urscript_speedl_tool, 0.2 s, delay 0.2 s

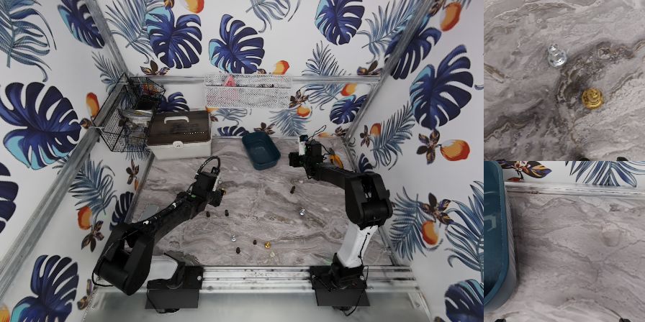R 275 772 649, -13 59 80, 99 5 12, 69. L -130 782 451, 10 76 64, 94 14 -30, 69. Camera 887, 0 78 62, 100 0 0

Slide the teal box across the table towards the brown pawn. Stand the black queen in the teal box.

speedl(in_tool([0.089, -0.042, 0.088, 0.22, -0.24, -0.11]), a=5) # right
rq_move(106) # right
speedl(in_tool([-0.023, 0.104, -0.008, -0.29, -0.49, 0.26]), a=5) # left
rq_move(107) # left
